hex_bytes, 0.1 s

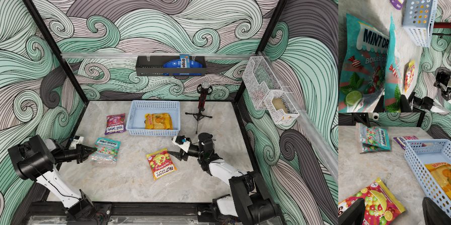R 14 744 392, -91 24 35, 32 -15 94, 66. L -422 837 411, 80 42 42, 38 -91 18, 13. Camera 912, 0 77 64, 100 0 0

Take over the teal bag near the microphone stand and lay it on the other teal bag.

8008008007FC8027EC4397FE7F08057FA7F7800FFF
